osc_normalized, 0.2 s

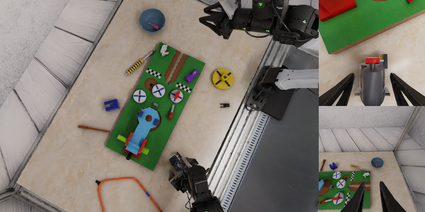R 352 -307 299, 88 0 -48, -1 -100 -2, 33. L 177 160 37, 45 -21 -87, -42 -91 0, 76. Camera 318 72 845, 6 -12 -99, -89 -46 0

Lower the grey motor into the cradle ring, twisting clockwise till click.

[0.000, 0.000, 0.000, 0.000, 0.000, 0.000, 0.30, 0.005, 0.004, -0.031, 0.004, 0.006, 0.003, -0.63]
